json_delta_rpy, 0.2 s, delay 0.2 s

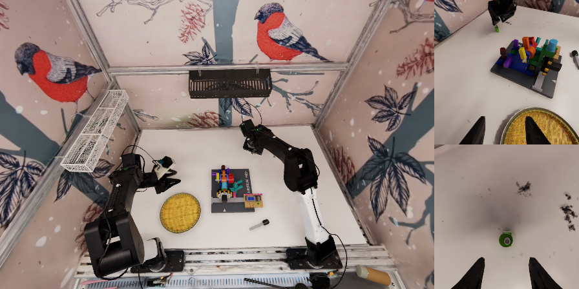R 522 -143 65, 44 -21 -87, -43 -90 0, 45. L 284 240 185, 38 -77 -52, -89 -45 0, 42. Camera -119 63 883, 64 0 -77, -2 -100 -1

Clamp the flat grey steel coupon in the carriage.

{"right": {"position": {"x": 4.2, "y": -1.1, "z": -12.2}, "rotation": {"roll": 0.1, "pitch": -1.0, "yaw": -0.1}, "grip": 0.51}, "left": {"grip": 0.48}}
